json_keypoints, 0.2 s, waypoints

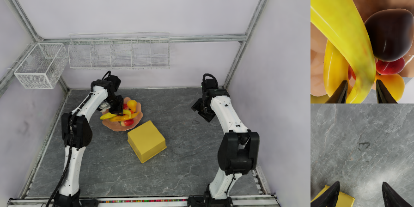R 399 -307 165, 31 0 -95, -65 -73 -21, 66. L 480 136 98, 12 -20 -97, 99 3 12, 43. Camera -116 -58 892, 63 -1 -77, -2 -100 -1
{"right": {"points": [362.0, -306.4, 278.9, 427.1, -275.0, 173.8, 371.2, -338.4, 155.7]}, "left": {"points": [465.5, 159.5, 214.8, 511.5, 136.4, 101.9, 448.7, 134.7, 94.4]}}

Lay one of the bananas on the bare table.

{"right": {"points": [362.0, -306.3, 278.8, 427.0, -275.0, 173.7, 371.3, -338.3, 155.7]}, "left": {"points": [469.9, 161.7, 202.1, 517.8, 142.4, 89.4, 456.0, 139.7, 80.9]}}
